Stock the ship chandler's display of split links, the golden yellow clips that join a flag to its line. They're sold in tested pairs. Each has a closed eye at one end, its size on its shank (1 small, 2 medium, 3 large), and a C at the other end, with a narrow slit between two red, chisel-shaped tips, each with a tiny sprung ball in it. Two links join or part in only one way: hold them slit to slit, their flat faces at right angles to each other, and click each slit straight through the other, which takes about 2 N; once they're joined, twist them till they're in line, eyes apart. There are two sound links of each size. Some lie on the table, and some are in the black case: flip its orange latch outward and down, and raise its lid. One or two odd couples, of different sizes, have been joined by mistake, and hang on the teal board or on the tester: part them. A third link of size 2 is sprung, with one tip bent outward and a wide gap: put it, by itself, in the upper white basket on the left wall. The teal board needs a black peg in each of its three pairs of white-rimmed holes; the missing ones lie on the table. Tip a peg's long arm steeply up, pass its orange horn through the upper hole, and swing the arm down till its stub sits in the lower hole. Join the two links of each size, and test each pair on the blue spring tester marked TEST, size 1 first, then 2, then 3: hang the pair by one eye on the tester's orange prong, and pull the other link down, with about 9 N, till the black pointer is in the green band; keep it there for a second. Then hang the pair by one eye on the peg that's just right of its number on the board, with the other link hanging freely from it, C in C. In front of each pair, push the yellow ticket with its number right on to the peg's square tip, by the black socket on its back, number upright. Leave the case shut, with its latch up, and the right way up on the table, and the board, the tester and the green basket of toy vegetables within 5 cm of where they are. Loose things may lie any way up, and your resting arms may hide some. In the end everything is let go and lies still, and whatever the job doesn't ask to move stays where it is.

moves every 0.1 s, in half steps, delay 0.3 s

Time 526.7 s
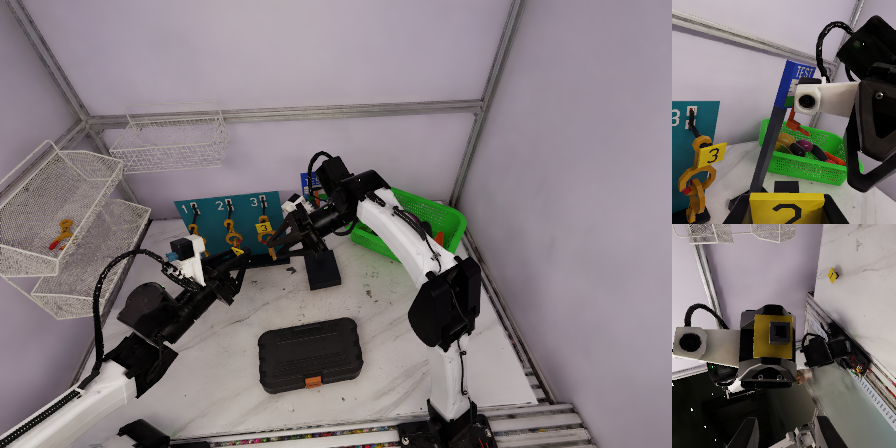C546 R465627352412533465534594504033 L449631355553494585581473447035

R500504500 L447536551462456528490
L447534547464456530490
L445534545466456532490
L443532542466458534490
L439530540468458536490
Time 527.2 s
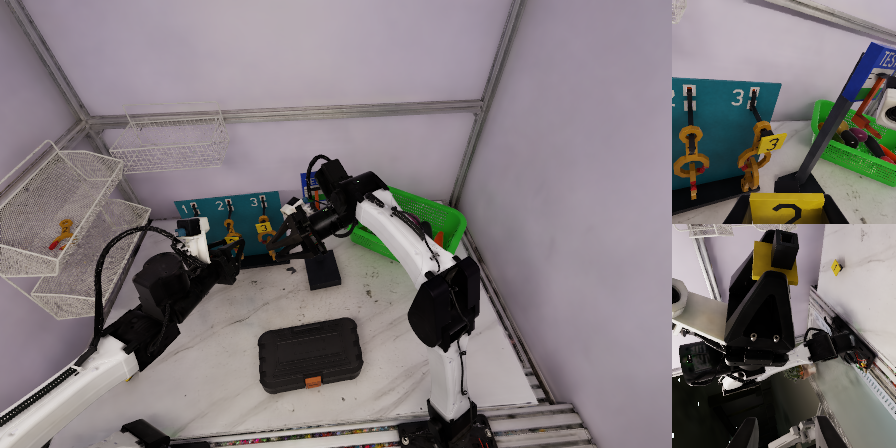C546 R465627351413531463533594502033 L442635366530518594593475475035

L435528540468458536490
L435528540472460536490
L442528536476466532490
L448526525480474527490
L455522519487482519490
